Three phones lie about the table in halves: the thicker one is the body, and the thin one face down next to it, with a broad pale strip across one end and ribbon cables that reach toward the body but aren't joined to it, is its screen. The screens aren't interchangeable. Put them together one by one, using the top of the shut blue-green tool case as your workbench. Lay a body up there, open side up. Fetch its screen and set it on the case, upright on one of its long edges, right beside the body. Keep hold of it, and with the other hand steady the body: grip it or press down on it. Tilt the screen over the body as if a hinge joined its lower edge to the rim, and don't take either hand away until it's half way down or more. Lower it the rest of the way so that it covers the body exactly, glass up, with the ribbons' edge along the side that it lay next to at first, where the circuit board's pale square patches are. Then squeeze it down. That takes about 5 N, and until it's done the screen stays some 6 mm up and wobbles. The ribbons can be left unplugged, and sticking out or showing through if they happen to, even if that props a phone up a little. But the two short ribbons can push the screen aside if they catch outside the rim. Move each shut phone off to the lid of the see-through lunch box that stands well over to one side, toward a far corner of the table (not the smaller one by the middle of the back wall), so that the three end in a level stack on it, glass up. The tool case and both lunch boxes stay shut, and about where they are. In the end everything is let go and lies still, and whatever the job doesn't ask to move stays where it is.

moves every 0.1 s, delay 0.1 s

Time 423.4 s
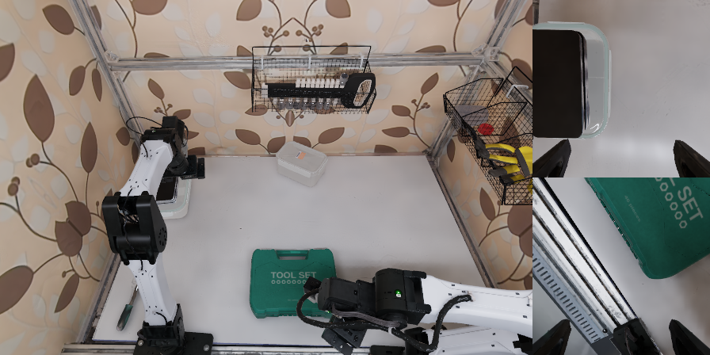C548 R536689304479597513556500583091 L429684412495594534599501511091

done
